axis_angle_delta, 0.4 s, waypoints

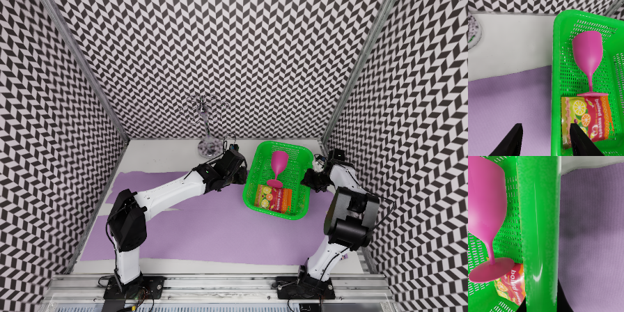R 386 -364 91, 37 33 -87, -24 -87 -43, 12. L 381 -74 180, 62 -36 -70, -27 -93 24, 47. Camera -114 -52 881, 64 0 -77, 0 -100 0

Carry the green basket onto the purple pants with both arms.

right position: -0.9 1.8 -1.5; rotation: 0.90 0.33 0.28 7.2; gripper: 0.0
left position: -0.1 -0.6 -1.0; rotation: 0.58 0.68 0.45 1.8; gripper: 4.5
